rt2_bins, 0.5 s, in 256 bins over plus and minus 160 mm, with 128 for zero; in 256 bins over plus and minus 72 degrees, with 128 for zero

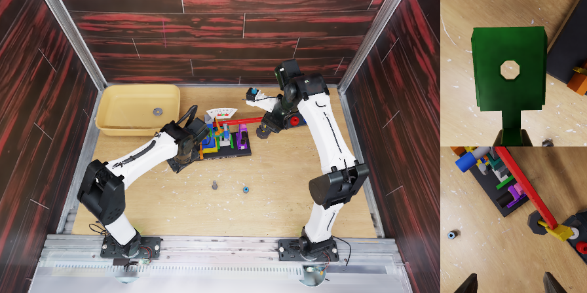R 361 -159 262, 21 27 -94, 87 -49 5, 56. L 279 139 119, 20 16 -97, 60 -80 -1, 14. Camera -137 -15 981, 49 2 -87, 2 -100 -1

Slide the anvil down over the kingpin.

0 154 91 114 132 127 114 106 103 99 133 128 128 109 255
